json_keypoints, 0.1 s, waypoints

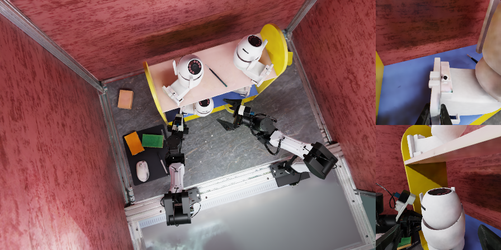R 355 3 303, 60 78 19, 80 -59 -10, 90. L 414 182 188, 89 -41 -20, -42 -91 0, 9. Camera 186 209 1328, 14 -4 -99, -29 -96 0
{"right": {"points": [283.5, -90.9, 281.2, 311.3, 35.2, 308.7, 399.5, -30.1, 298.1]}, "left": {"points": [307.4, 231.6, 212.3, 407.8, 168.9, 187.8, 420.1, 195.6, 187.7]}}

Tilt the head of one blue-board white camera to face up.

{"right": {"points": [274.6, -82.7, 298.3, 305.5, 44.7, 315.9, 392.6, -24.1, 309.7]}, "left": {"points": [307.1, 233.5, 220.4, 409.7, 175.3, 196.3, 418.1, 193.5, 196.2]}}
